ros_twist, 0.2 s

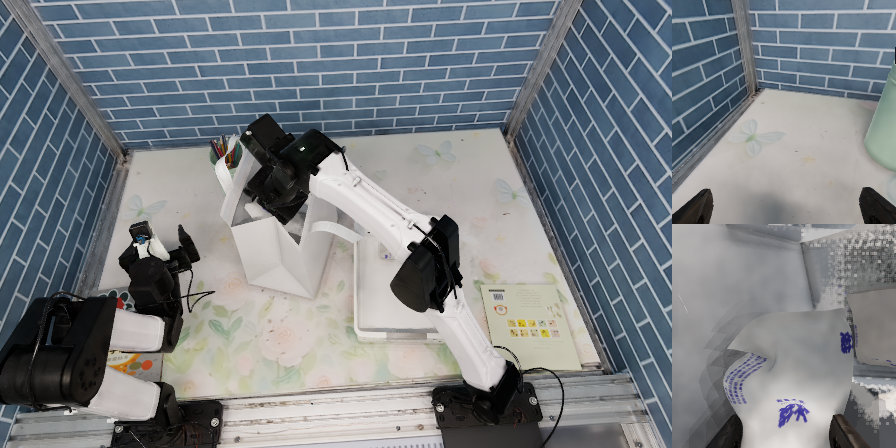R 372 104 207, 27 41 -87, -47 -73 -49, 53. L 358 348 132, 94 31 -16, 31 -95 -1, 92. Camera -113 -20 860, 55 -2 -83, -6 -100 -1

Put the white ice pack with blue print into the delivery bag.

right_twist: {linear: {x: -0.012, y: -0.004, z: -0.098}, angular: {x: -0.12, y: 0.18, z: 0.06}}
right_gripper: {position: 0.012}
left_twist: {linear: {x: 0.000, y: 0.000, z: 0.000}, angular: {x: 0.00, y: 0.00, z: 0.00}}
left_gripper: {position: 0.092}
